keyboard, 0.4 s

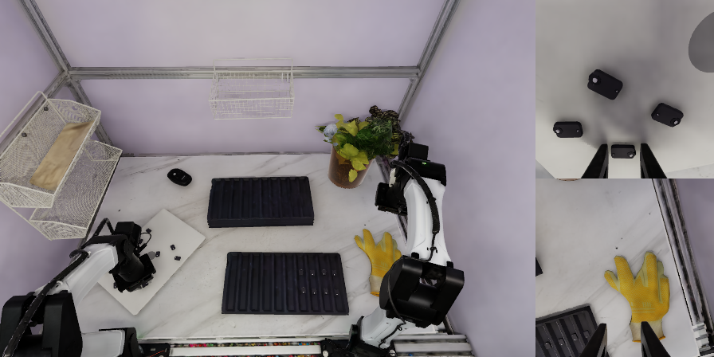R 347 692 459, 8 96 28, 96 0 -29, 27. L -371 877 308, 0 100 1, 81 -1 58, 22. Camera 905, 0 77 63, 100 0 0

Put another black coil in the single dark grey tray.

R> x1 L> d5 r24 w8 i7 e1 x15
